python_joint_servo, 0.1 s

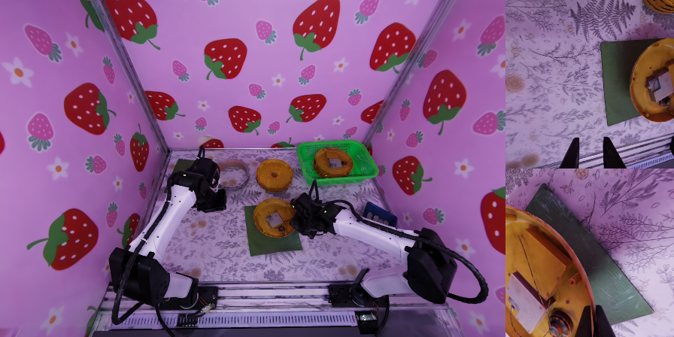R joints 44 81 51 -40 4 78, 236 -107 82, 32 18 -93, -53 -78 -33, 4. L joints -16 80 76 -70 12 -19, 267 192 187, 19 -28 -94, -1 -96 29, 20. Camera -118 77 874, 64 -1 -77, -1 -100 0
right.servo_j([0.769, 1.413, 0.895, -0.699, 0.078, 1.360])
right.gripper.move(0.004)
left.servo_j([-0.272, 1.401, 1.323, -1.226, 0.216, -0.330])
left.gripper.move(0.020)

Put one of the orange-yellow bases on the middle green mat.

right.servo_j([0.873, 1.404, 0.817, -0.599, 0.189, 1.482])
right.gripper.move(0.000)
